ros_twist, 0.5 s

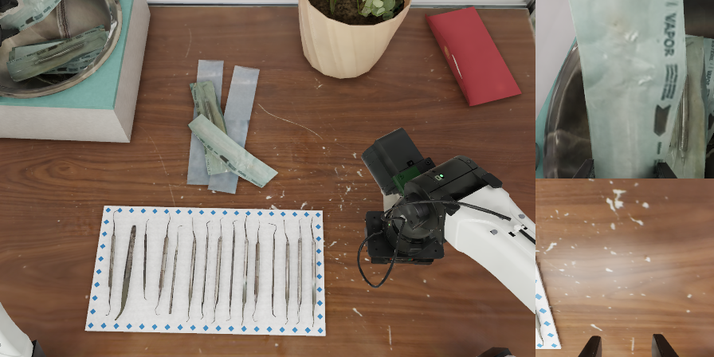R 205 -198 88, -1 1 -100, -3 -100 0, 35. L 582 422 161, 66 -41 -63, -75 -39 -54, 41. Camera -2 -1 850, 40 -1 -92, -1 -100 1

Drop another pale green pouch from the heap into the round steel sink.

right_twist: {linear: {x: 0.000, y: 0.000, z: 0.000}, angular: {x: 0.00, y: 0.00, z: 0.00}}
right_gripper: {position: 0.036}
left_twist: {linear: {x: 0.000, y: 0.004, z: 0.000}, angular: {x: 0.00, y: 0.00, z: 0.00}}
left_gripper: {position: 0.000}
